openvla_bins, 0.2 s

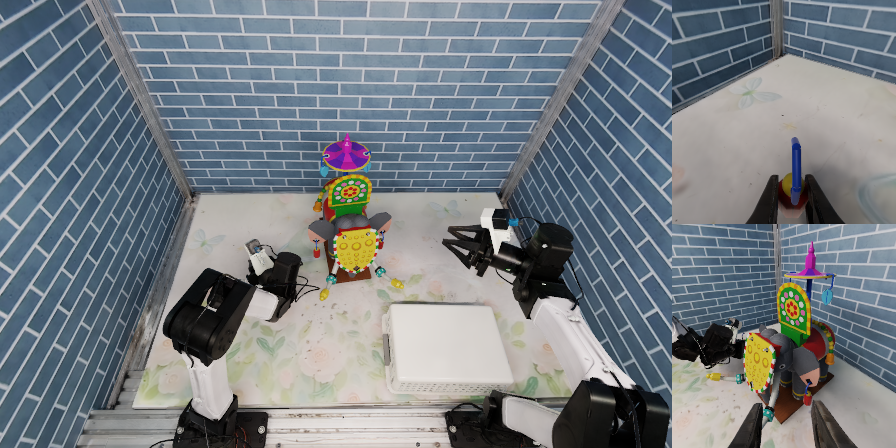R 257 29 737, -87 -36 35, 50 -66 56, 34. L -235 108 960, -59 -38 72, 79 -47 40, 19. Camera 882, 1 -64 -77

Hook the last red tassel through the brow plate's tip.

128 128 128 128 128 128 95 160 123 100 119 145 140 34
